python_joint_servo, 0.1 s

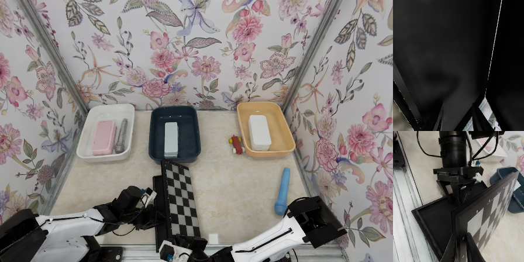R joints 110 73 33 -13 55 13, 36 -5 124, 66 59 -46, 74 -43 51, 12. L joints -44 69 12 8 30 -62, 123 65 34, 6 -76 -65, 8 -64 76, 35. Camera -138 -58 888, 64 -1 -77, -1 -100 1
right.servo_j([1.921, 1.274, 0.572, -0.234, 0.964, 0.229])
right.gripper.move(0.012)
left.servo_j([-0.769, 1.196, 0.211, 0.148, 0.532, -1.089])
left.gripper.move(0.035)

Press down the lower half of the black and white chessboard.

right.servo_j([1.930, 1.233, 0.509, -0.150, 1.031, 0.258])
right.gripper.move(0.000)
left.servo_j([-0.809, 1.172, 0.272, 0.091, 0.473, -1.141])
left.gripper.move(0.058)
